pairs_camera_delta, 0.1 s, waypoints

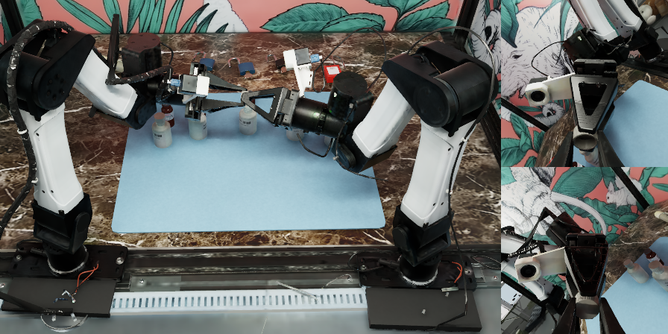R -3 -123 1047, -96 -27 12, 12 2 99, 22. L -22 -128 1051, 99 12 -10, -12 99 0, 23. Camera 862, 0 -69 -72

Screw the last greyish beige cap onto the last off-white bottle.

R: position x=+0 y=+0 z=-1 rotation rx=+0.2 ry=-0.1 rz=+0.2 grip=-22 | L: position x=+0 y=+0 z=+0 rotation rx=-0.2 ry=-0.3 rz=-0.1 grip=+17
